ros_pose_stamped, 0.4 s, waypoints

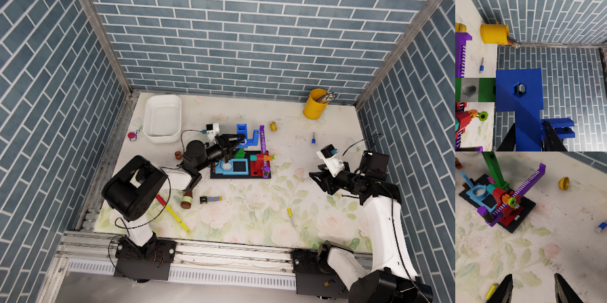R 267 -262 184, 55 49 -67, 66 -75 -1, 43. L 361 2 209, 57 -82 6, 0 7 100, 25. Camera -107 35 911, 51 2 -86, 7 -100 2
right_pose: {position: {x: 0.2670, y: -0.2624, z: 0.1844}, orientation: {x: -0.856, y: -0.322, z: -0.378, w: 0.147}}
right_gripper: {position: 0.0427}
left_pose: {position: {x: 0.3612, y: 0.0023, z: 0.2090}, orientation: {x: 0.650, y: 0.217, z: 0.203, w: 0.700}}
left_gripper: {position: 0.0253}

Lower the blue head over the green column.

right_pose: {position: {x: 0.2669, y: -0.2623, z: 0.1843}, orientation: {x: -0.856, y: -0.322, z: -0.377, w: 0.147}}
left_pose: {position: {x: 0.3552, y: -0.0004, z: 0.2033}, orientation: {x: 0.645, y: 0.207, z: 0.213, w: 0.704}}
left_gripper: {position: 0.0236}
